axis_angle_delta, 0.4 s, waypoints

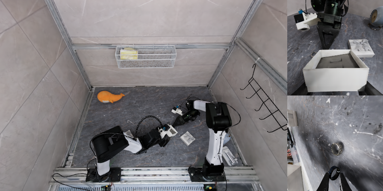R 321 -170 25, -25 71 -66, 38 -56 -74, 19. L 229 -89 82, 50 -75 -43, -83 -56 1, 69. Camera -122 67 901, 64 0 -76, 0 -100 0

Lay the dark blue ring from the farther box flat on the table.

right position: 0.9 -2.2 1.8; rotation: -0.33 0.77 0.54 0.8; gripper: 2.6
left position: 0.1 0.1 0.0; rotation: 0.46 0.69 0.56 0.2; gripper: 6.6
